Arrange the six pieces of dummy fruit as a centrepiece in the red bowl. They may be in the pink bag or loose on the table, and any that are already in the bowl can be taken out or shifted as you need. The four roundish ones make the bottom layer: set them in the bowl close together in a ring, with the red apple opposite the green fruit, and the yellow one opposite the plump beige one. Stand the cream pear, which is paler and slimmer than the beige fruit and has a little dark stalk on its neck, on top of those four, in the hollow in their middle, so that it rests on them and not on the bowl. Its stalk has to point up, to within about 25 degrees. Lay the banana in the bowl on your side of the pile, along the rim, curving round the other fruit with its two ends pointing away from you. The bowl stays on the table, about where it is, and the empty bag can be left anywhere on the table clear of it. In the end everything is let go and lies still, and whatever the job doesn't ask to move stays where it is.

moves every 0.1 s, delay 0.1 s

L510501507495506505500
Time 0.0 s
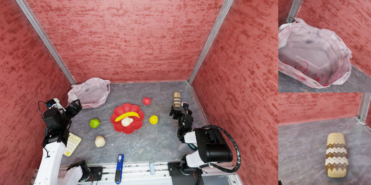C552 R575690364510530595599503489095 L396657349490526596582447523096

L520503513491512510500
L543503525483525522500
L562500533479537532500
L576501534477547540500
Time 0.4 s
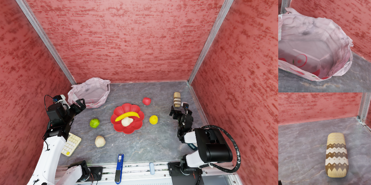C552 R575690364510530595599503489095 L403660354501538593589457517096

L579509529476551543500
L580518518477555544484
L580524510478558544484
L580530500481561542478
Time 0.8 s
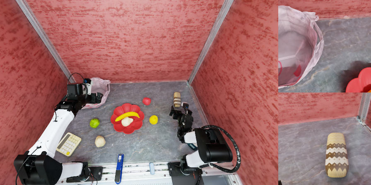C552 R575690364510530595599503489095 L429659368528563573595492471085

L579533493482563540487
L577538482483566537480
L576541476484567535487
L565543467484564530488
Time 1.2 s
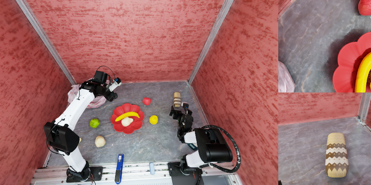C552 R575690364510530595599503489095 L456667374536584539559512420059

L555543462485559526494
L533536463486546520500
L519527467488536515500
L504515474491522510500
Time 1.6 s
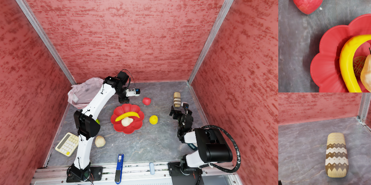C552 R575690364510530595599503489095 L476678370530595510505509401050

L498507481494513506500
L497504485495507504500
L499503489496505502500
L499503491497504502500
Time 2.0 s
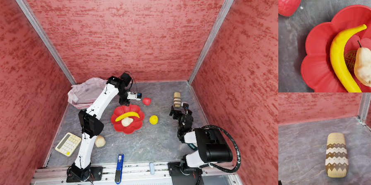C552 R575690364510530595599503489095 L477680367525597502492505400050

L500502492497503501500
L501502493497502501500
L501502494
L502501497
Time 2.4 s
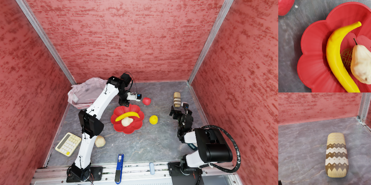C552 R575690364510530595599503489095 L476680365524597500490503401050

L502502499
L501502500
L501502501
hold
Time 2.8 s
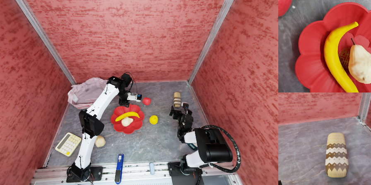C552 R575690364510530595599503489095 L477680365524597499489502401050

hold
hold
hold
hold
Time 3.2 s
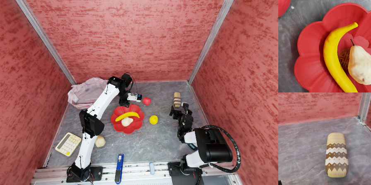C552 R575690364510530595599503489095 L477681365524597498489501401050

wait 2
L501511500498501502500
L502522499496503503500
L506547498494504505500
L510566497493504505500
L512571496495503504500
L514565500498502502500
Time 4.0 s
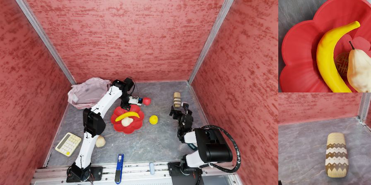C552 R575690364510530595599503489095 L478695363519598490487492401050

L513547504
L511534507504500498500
L508524505503500499500
L505520502
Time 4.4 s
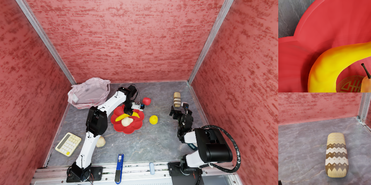C552 R575690364510530595599503489095 L481710363518598488485491402050

L504513501
L501510498
L500507497
L498507496
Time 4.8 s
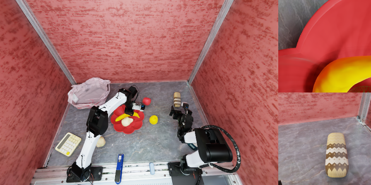C552 R575690364510530595599503489095 L482713364520598490484493402050

L498506496
L498506496
L498505497
L498503498500499501460
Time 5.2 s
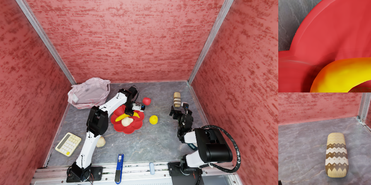C552 R575690364510530595599503489095 L482714364519598489484492402050

L499502499500499501460
L499500500501499501468
L499498501501500500475
L499498501501500500475
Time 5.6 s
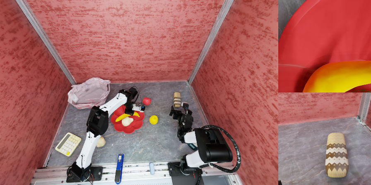C552 R575690364510530595599503489095 L482715363519598489485492401026

L499498500500500500475
L499497500
L499497500
L500497501
L500497501
L500497502
L500497502
L500497502
L500497502
L500498502
L500498501
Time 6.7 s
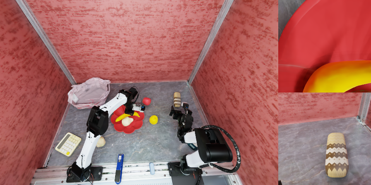C552 R575690364510530595599503489095 L482715363518598489485492401026

hold
hold
L500488502
L501477502
L501454501
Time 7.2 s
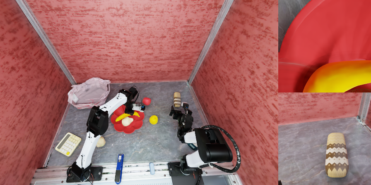C552 R575690364510530595599503489095 L482713364519598490485493401026

L498440496
L505446475496484506490
L511465453491468512490
L516491433487454516490
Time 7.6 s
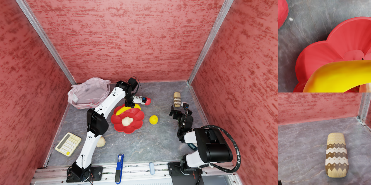C552 R575690364510530595599503489095 L485692366522597498491500400026

L523494430491446516490
L520497437498440513490
L515495444504436511490
L513497449510434508490
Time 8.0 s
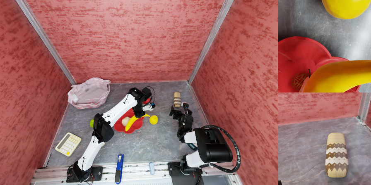C552 R575690364510530595599503489095 L495692342508600494535492407026

L518499454515434505490
L516518461516441502490
L514534468516447500490
L507543486513462498490
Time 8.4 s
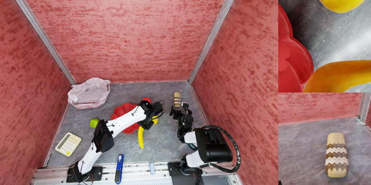C552 R575690364510530595599503489095 L502696323498600505579505439026

L506543501511475496490
L506533510510486495490
L507526511508492495490
L505519510507495496490
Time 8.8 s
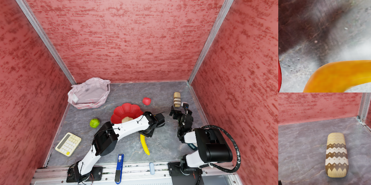C552 R575690364510530595599503489095 L503710318495599511591509459026

L502517508505497498490
L499512505504498500490
L498508505503498500490
L495506504502498501490
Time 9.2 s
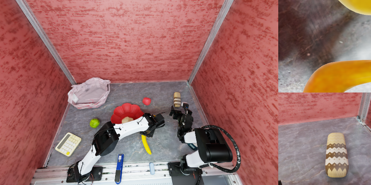C552 R575690364510530595599503489095 L505714320499599514592507461026

L493506503502498502490
L493506501502499503525
L494505501502499503525
L495503502502499502521
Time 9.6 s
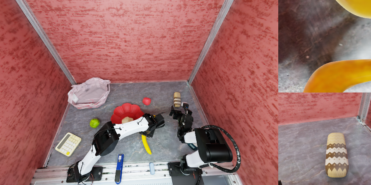C552 R575690364510530595599503489095 L505715320498599515592507461038

L496502502
L497502501
hold
L501498501
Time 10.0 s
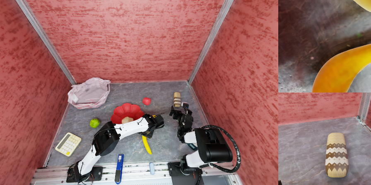C552 R575690364510530595599503489095 L504716320496599516592509462049

L501498500
L501498500
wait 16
L502488499
L504477498
L505453497
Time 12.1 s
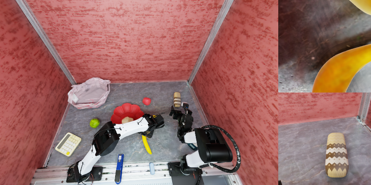C552 R575690364510530595599503489095 L504714320497599516592509462049

L502435494
R490500509496496497500 L476437506497495502500
R480500517493492494500 L448448516494491504500
R459496531487484487500 L421468523491487506505
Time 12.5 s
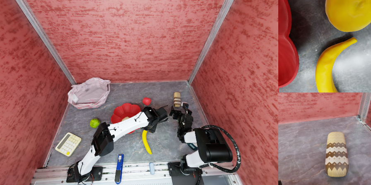C552 R574690365509532594599502490095 L506695323502598519593505464049

R440493539482477482500 L411480532491485504505
R425489534477471477500 L410491527491487503512
R419490524473468473500 L417495521491489501510
R417491505471465470500 L421498518492490498514
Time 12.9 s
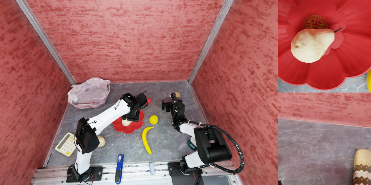C552 R554683378494541591598486513095 L478685333496599513599506485060

R417491491470463468500 L422499517492490497509
R420492475471461467500 L421501515493490496514
R422493465471460466500 L422501514494490495510
R427497454471458465495 L422503507495491494514
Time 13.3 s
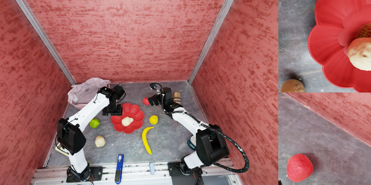C552 R525668381477559577579465550095 L450682339497600507600503503078

R430496447472456464495 L423504504496491494509
R435501442474454465494 L432504499497492494505
R439505439475453466500 L441504498498494494500
R445520434474452466500 L458506496498497494500
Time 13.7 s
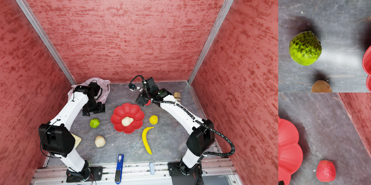C552 R497658371469578555537456582089 L423681339500600505598499521089

R449531430473452465500 L469507495498499495500
R463550432473458467500 L486507496498502496500
R476563436472464469500 L497507497499504497500
R497561450476477475500 L503507498499504497500
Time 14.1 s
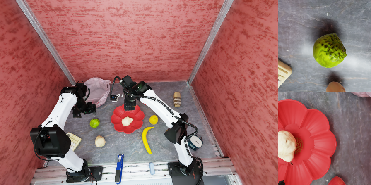C552 R475664356475593529485467593088 L412680338503600505596496526089

R505549467481486482500 L504507498499503497500
R511527477487493489500 L504507499499503497500
R508512485491496494500 L504507499499503498500
R506507488493497496500 L503505500
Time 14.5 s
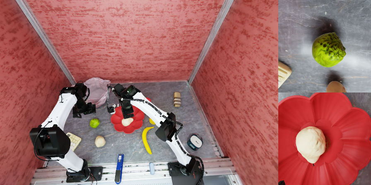C552 R474677348489598513467484593088 L412681337504600504597495524089

R504506490494498497500 L502503500
R504507490494498497500 L501502501
R504507490494498498500
R503506492495499498500
